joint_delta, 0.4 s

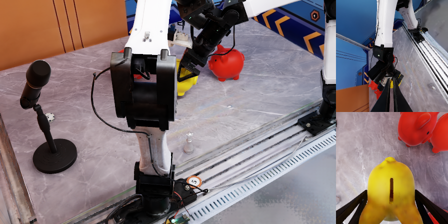R joints 46 104 78 -33 -2 1, 316 24 110, 36 39 -85, 71 -70 -3, 94. L joints -37 76 102 -73 35 70, 179 51 375, 14 -79 -60, -82 25 -52, 7. Camera -416 520 712, 64 -39 -66, -52 -86 0

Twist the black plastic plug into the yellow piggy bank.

R500513479503513497459 L500500500500500500502
